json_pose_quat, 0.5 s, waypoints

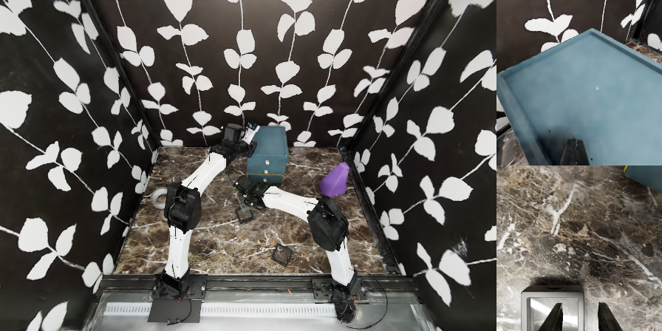R 341 46 62, 39 15 -91, 37 -93 0, 31. L 554 19 236, 66 -59 -46, -67 -75 0, 0. Camera -113 52 907, 62 -1 -78, 0 -100 1
{"right": {"position": [0.341, 0.046, 0.062], "rotation": [0.038, -0.959, -0.183, -0.212], "gripper": 0.031}, "left": {"position": [0.554, 0.019, 0.236], "rotation": [0.183, 0.799, -0.306, 0.485], "gripper": 0.000}}

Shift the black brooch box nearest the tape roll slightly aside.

{"right": {"position": [0.320, 0.037, 0.043], "rotation": [0.029, -0.967, -0.191, -0.164], "gripper": 0.030}, "left": {"position": [0.548, 0.024, 0.209], "rotation": [0.180, 0.823, -0.303, 0.446]}}
